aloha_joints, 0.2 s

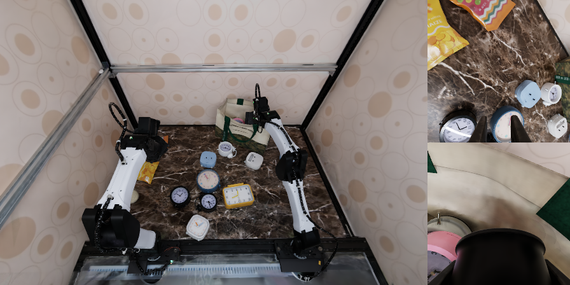R joints 14 148 150 -47 13 13, 646 -192 168, 72 -6 -69, -9 -100 0, 81. L joints -2 83 82 -59 1 -48, 356 290 240, 51 -4 -86, 62 -68 40, 23. Camera -123 68 882, 64 -2 -77, -1 -100 1
[-0.030, 1.448, 1.440, -1.029, 0.020, -0.844, 0.25, 0.242, 2.577, 2.625, -0.827, 0.232, 0.219, 0.86]

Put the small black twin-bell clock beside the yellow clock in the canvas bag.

[-0.030, 1.448, 1.440, -1.029, 0.020, -0.844, 0.25, 0.242, 2.577, 2.625, -0.827, 0.231, 0.219, 1.00]
